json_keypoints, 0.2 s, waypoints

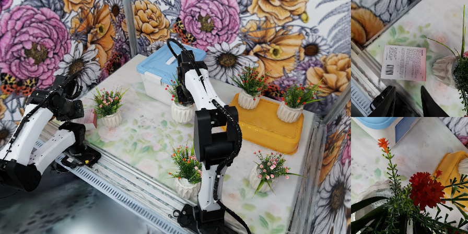R 341 -55 200, 45 13 -88, 59 -79 18, 10. L 91 374 115, 41 37 -84, 71 -70 3, 45. Camera -265 -341 810, 59 35 -73, 51 -86 0
{"right": {"points": [286.7, -70.4, 306.3, 332.0, -43.0, 197.5, 349.5, -66.3, 203.0]}, "left": {"points": [42.0, 329.5, 215.0, 113.9, 350.9, 115.9, 68.0, 396.6, 113.7]}}

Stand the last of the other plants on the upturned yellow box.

{"right": {"points": [309.4, -128.9, 312.0, 361.7, -113.1, 204.7, 371.0, -130.4, 208.5]}, "left": {"points": [42.4, 329.7, 215.5, 114.9, 351.4, 116.8, 68.5, 397.3, 114.4]}}
